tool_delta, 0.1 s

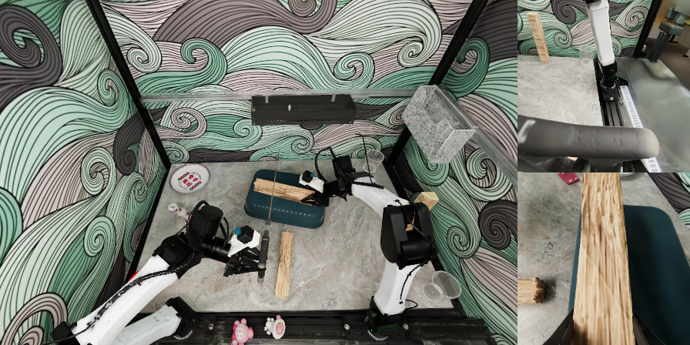R 157 758 555, -74 63 23, 24 -7 97, 45. L -12 631 245, 93 32 -19, -15 -15 -98, 27. Camera 897, -2 74 67, 100 3 0

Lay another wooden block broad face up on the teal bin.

R521507470483508483455 L501496500501500500473
